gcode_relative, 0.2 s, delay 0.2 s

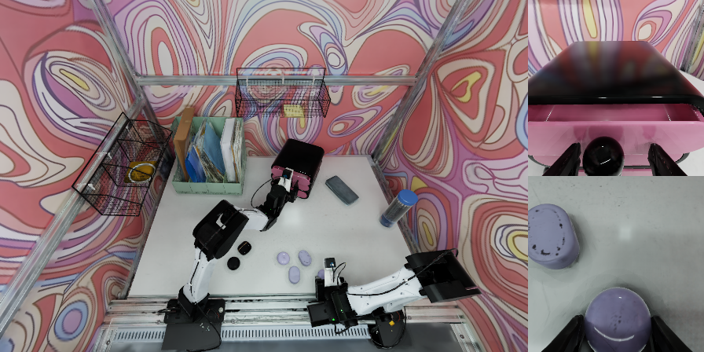R 95 -160 18, 69 0 -72, 4 -100 4, 51. L 459 -52 150, 89 -43 -13, -44 -90 0, 54. Camera -127 67 881, 64 -1 -77, -1 -100 0

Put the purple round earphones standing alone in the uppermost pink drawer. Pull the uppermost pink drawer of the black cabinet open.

T1 G91 G1 X-5.2 Y4.3 Z10.7 A0.9 B0.3 C0.0 S34.1
T2 G91 G1 X-2.7 Y0.9 Z2.9 A-0.2 B-0.1 C0.0 S12.6
